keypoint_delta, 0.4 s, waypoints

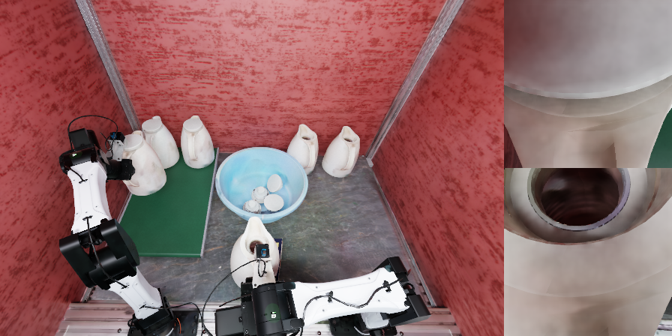R 38 650 190, -5 78 63, 100 1 7, 24. L -406 612 530, 2 79 62, 100 -1 -2, 24. Camera 867, 2 74 67, 100 -3 0

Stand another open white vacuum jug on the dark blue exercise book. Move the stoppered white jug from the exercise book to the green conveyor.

R499519505525499503478499499 L501520503475499501522499500
